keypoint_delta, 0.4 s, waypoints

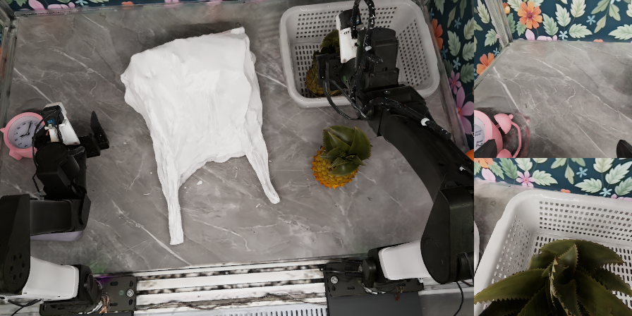R 211 717 467, -14 60 78, 97 -6 23, 81. L -376 795 351, -24 29 93, 97 5 23, 95. Camera 894, -1 95 31, 100 1 0

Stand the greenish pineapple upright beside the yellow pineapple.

R496510516507498503499497499 L500500500
